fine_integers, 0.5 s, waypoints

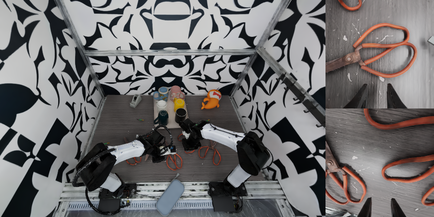R 216 -101 66, -6 13 -99, 22 -96 -14, 28. L 172 46 50, -1 -51 -86, -100 -3 2, 29. Camera -126 69 901, 63 -2 -78, -1 -100 1
21630,-10107,6594,-29808,-3429,615,2788,17219,4572,5002,19440,-18808,5116,2874

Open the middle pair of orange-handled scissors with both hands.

18727,-5630,5726,-28327,-9980,755,2900,10614,-220,6088,17199,-21614,6389,2862
